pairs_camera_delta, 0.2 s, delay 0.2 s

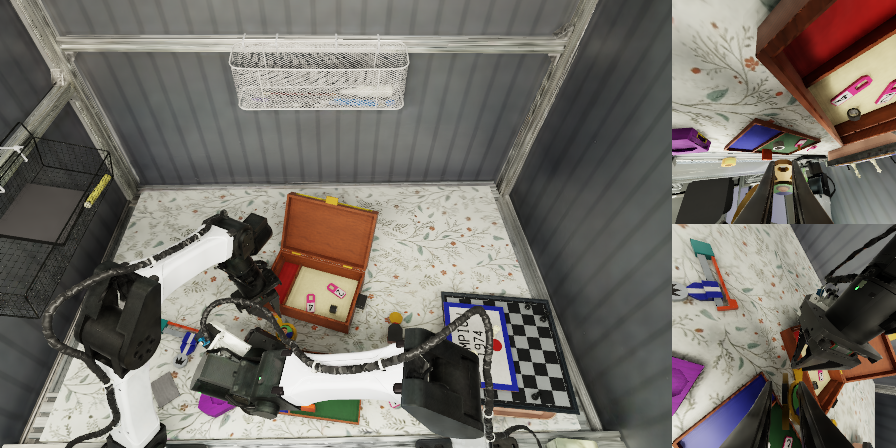R -162 229 782, -22 -22 95, 55 -83 -7, 29. L -139 203 862, 38 79 49, 80 -54 26, 19. Camera 882, 0 -63 -77

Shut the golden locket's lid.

R: position x=+0 y=+0 z=+0 rotation rx=+0.0 ry=-0.1 rz=+0.0 grip=-15 | L: position x=+0 y=+0 z=+0 grip=-19
